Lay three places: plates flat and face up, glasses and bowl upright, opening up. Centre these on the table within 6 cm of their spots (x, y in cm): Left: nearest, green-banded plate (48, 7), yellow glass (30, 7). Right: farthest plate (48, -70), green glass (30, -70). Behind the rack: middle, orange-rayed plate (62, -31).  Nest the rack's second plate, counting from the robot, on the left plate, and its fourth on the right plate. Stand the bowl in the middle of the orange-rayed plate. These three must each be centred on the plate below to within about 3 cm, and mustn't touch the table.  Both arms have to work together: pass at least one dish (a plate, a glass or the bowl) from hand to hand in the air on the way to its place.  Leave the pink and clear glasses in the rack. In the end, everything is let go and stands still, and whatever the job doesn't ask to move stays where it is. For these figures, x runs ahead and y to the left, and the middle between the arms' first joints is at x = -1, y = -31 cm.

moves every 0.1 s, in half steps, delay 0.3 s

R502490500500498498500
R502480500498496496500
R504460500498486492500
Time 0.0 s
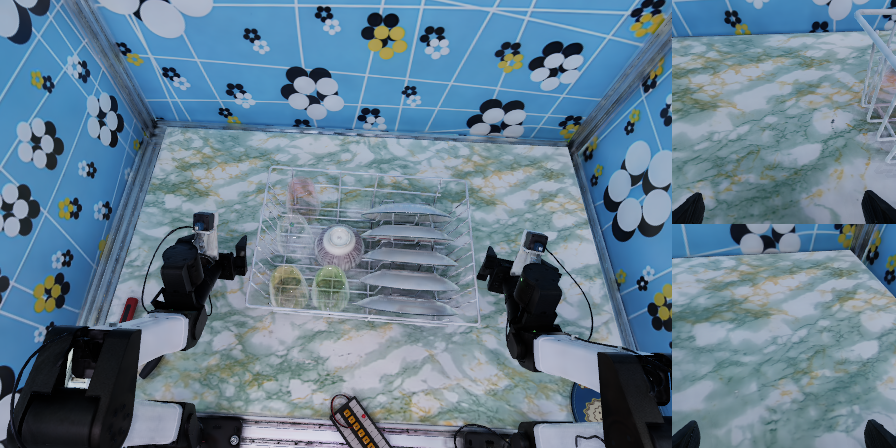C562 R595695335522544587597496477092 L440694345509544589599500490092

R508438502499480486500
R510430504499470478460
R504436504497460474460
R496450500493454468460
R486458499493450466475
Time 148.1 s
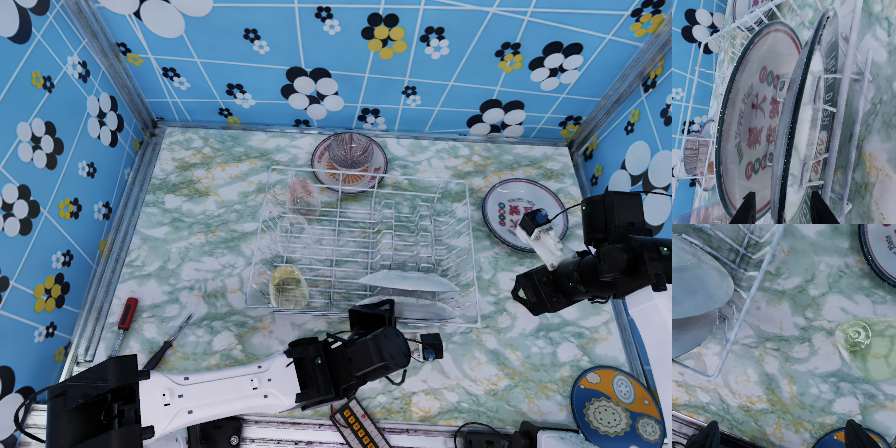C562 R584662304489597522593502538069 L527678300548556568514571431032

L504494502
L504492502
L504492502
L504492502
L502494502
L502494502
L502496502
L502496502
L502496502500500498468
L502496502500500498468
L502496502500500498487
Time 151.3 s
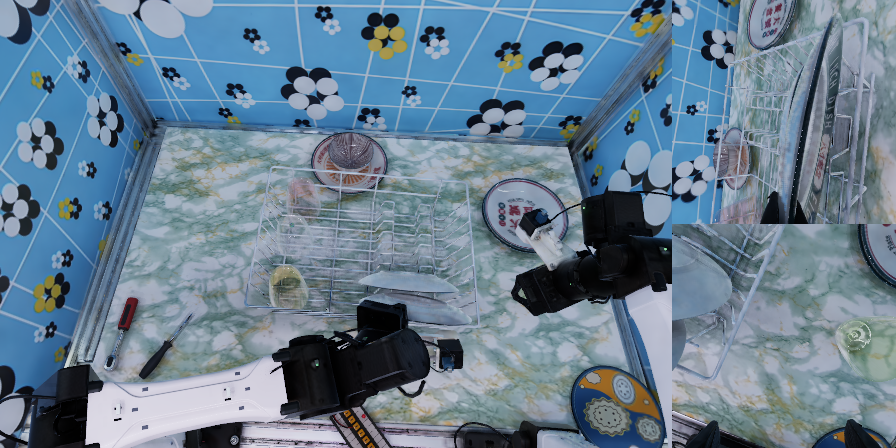C562 R584662304489597522593502538069 L528657294549556567506574433006

L405350468511478479495
L418380492511476479495
L406386496507474478495
L400404510503470474495
L392406513499468468495
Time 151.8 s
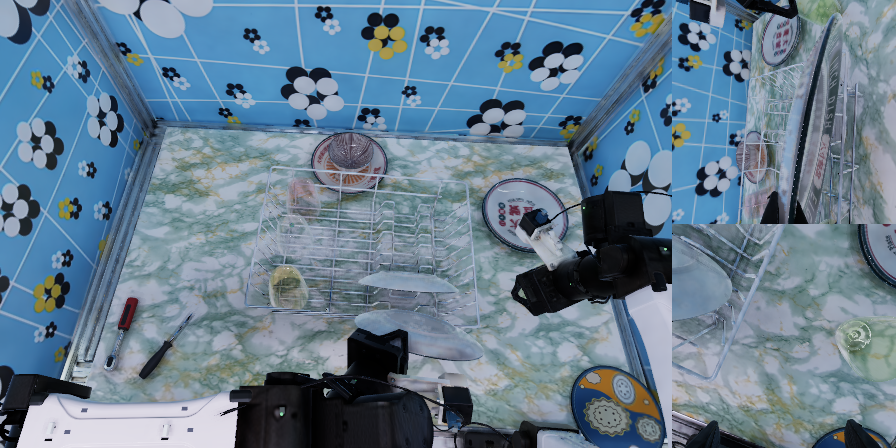C562 R584662304489597522593502538069 L523638279552553567504577436006

L413416520501472468495
L416428538498466460495
L422440547494462454495
L420454558490460446495
L419468560488458444495
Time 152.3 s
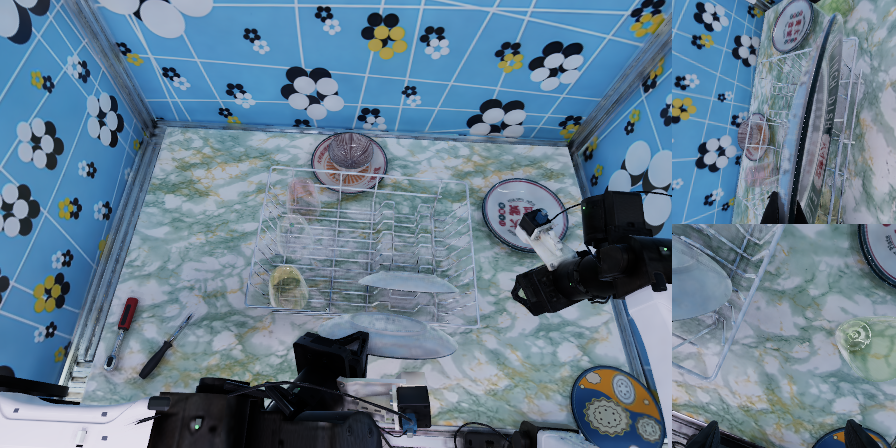C562 R584662304489597522593502538069 L510629277551553568513573433006

L430478555487462440495
L446478548487464437495
L456478548487466433495
L458474548487466431495
L458472548489466428495
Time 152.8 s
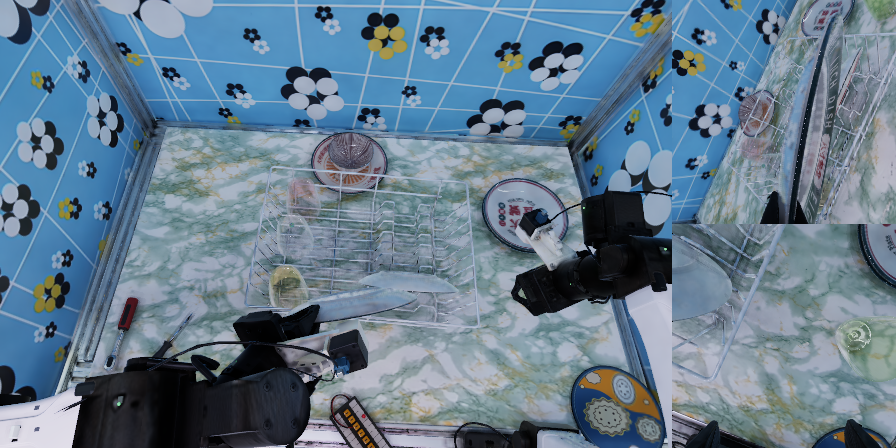C562 R584662304489597522593502538069 L493627286546550573542560432006

L460468546489466428495
L460468546491468428495
L462468548493468428495
L462468548493468428495
L464464548495470428495
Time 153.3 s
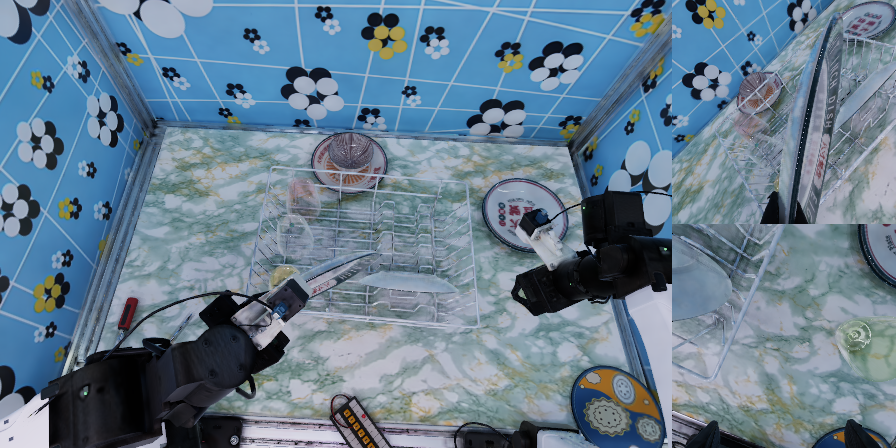C562 R584662304489597522593502538069 L482632294543548577567540438006

L464460548499470428495
L464458548501472428495
L466458548505472428495
L468454549509474430495
L472454551513476429495
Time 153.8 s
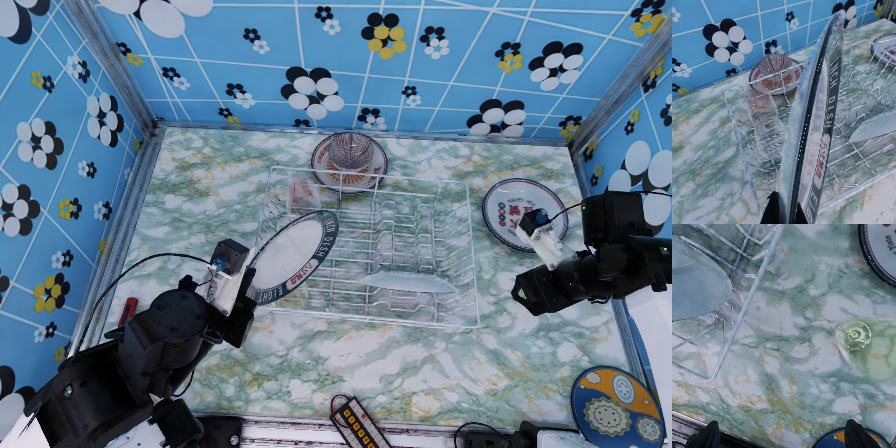C562 R584662304489597522593502538069 L468638304534548581590508457006

L472450553515476431495
L470448555519476433495
L470446557523476435495
L469448561525476437495
L465452564527476439495
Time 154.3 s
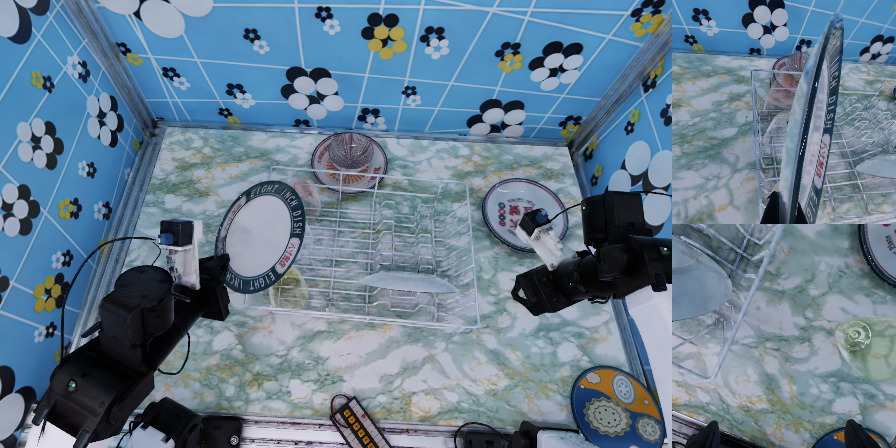C562 R584662304489597522593502538069 L456645312527549583596476483006

L463454564529476439495
L459456564529476441495
L457458564530478445495
L457456564530478447495
L476438551534488462495
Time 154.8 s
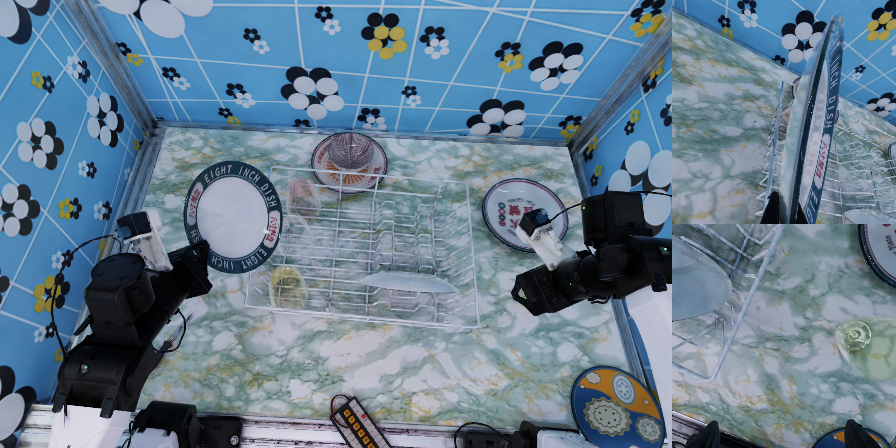C562 R584662304489597522593502538069 L445652321520546586584447508006

L476442553534488464495
L470450555532486465495
L478450549533490471495
L468464551529484471495
L470468557527484471495
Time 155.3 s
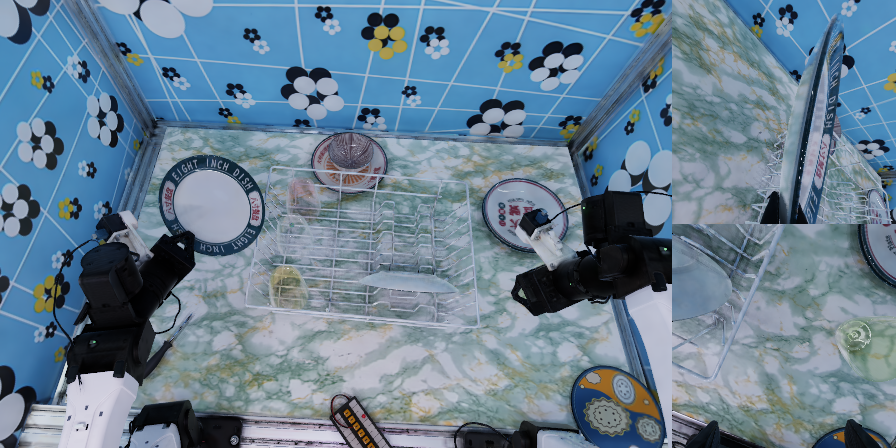C562 R584662304489597522593502538069 L435660329517545588564428525006

L474460555529486475495
L470470557525484477495
L471474559525482475495
L473474561525484479495
L473484561523482479495
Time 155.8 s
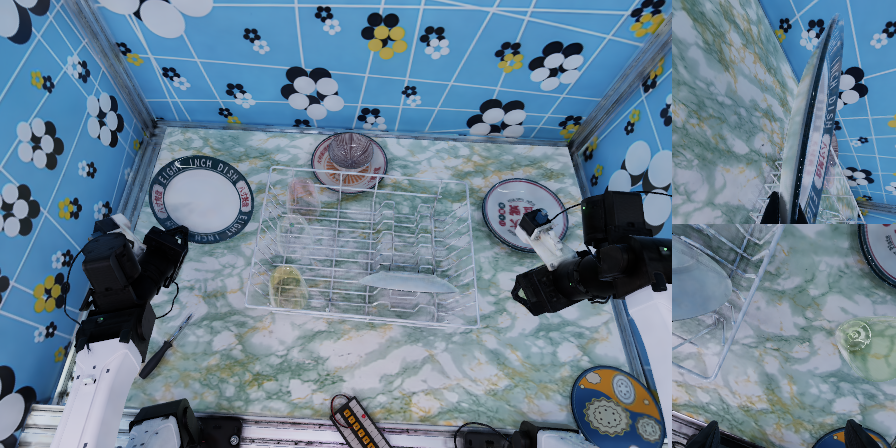C562 R584662304489597522593502538069 L429669335513548587545419538006

L473490561523480479495
L473492563523480481495
L473500561521478483495
L472504557523478483495
L474502557523478485495
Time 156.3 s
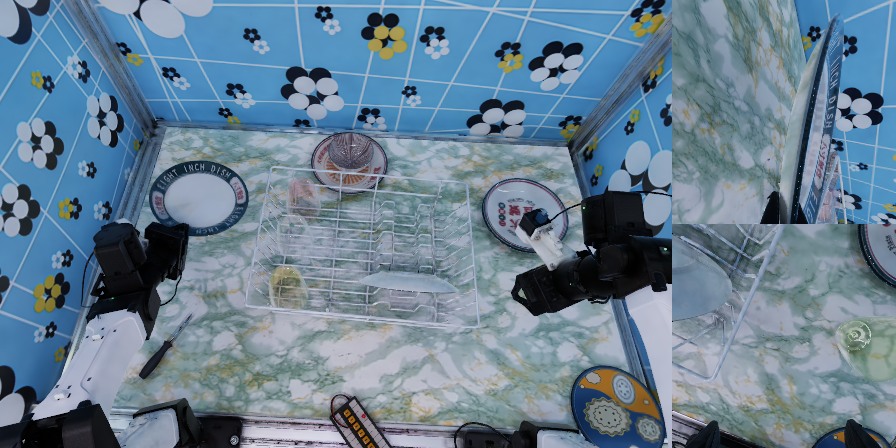C562 R584662304489597522593502538069 L425681343512553584526417549006

L478482551528484491495
L482474547528486495495
L484464545532490497495
L486466543530490499495
L488470539528492499495
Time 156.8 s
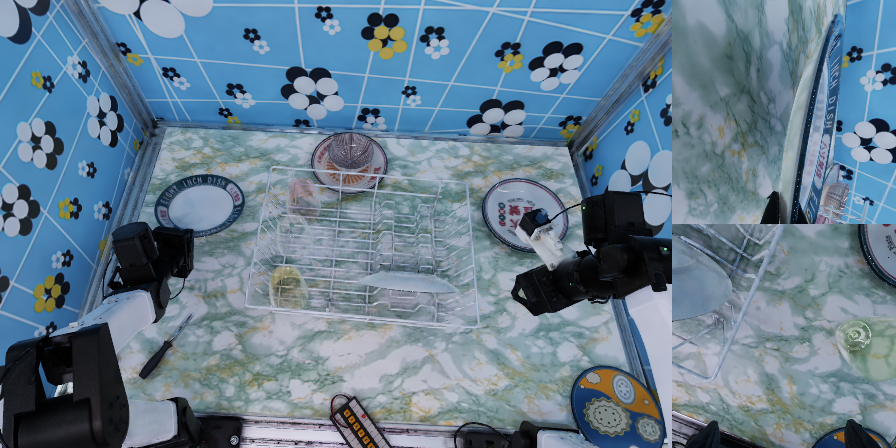C562 R584662304489597522593502538069 L421696347508559580508419559006

L490468534528494501495
L489462532528494503495
L491458530528496503495
L491458530528496503495
L491458530528496503495
